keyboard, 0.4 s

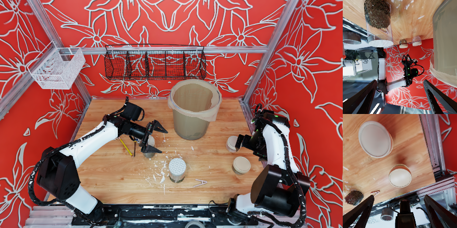R 354 698 347, 0 100 0, 88 0 -48, 96. L -45 636 378, 88 43 -17, 25 -13 96, 96. Camera 865, 0 76 65, 100 1 0

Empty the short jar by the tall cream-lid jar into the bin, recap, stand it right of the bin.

R> r1 w1
